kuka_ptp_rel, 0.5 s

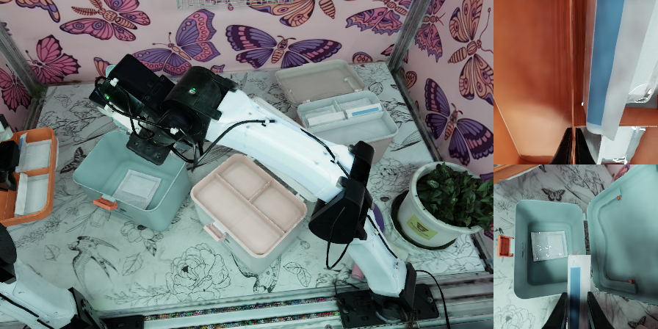R joints 61 126 143 -70 16 -5, 295 143 269, 50 38 -78, 81 -53 26, 17. L joints 25 95 94 -90 -1 17, 260 429 196, -1 0 -100, 14 -99 0, 2. Camera -128 5 782, 55 -6 -83, -10 -99 0

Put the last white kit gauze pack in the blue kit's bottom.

R: PTP_REL {A1 0.01, A2 2.74, A3 3.58, A4 0.02, A5 -0.09, A6 -0.73}
R: GRIP(0.0)
L: GRIP(0.0)
